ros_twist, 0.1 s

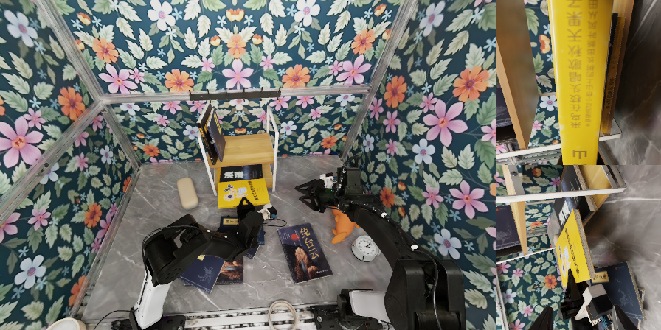R 351 -210 200, 56 66 -50, -32 -39 -86, 46. L 389 -3 116, 99 5 -15, -15 -2 -99, 12. Camera -99 0 821, 70 -3 -71, -6 -100 -2

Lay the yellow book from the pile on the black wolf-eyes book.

right_twist: {linear: {x: 0.000, y: 0.000, z: 0.000}, angular: {x: 0.00, y: 0.00, z: 0.00}}
right_gripper: {position: 0.046}
left_twist: {linear: {x: 0.156, y: 0.004, z: -0.015}, angular: {x: 0.02, y: -0.03, z: -0.02}}
left_gripper: {position: 0.000}
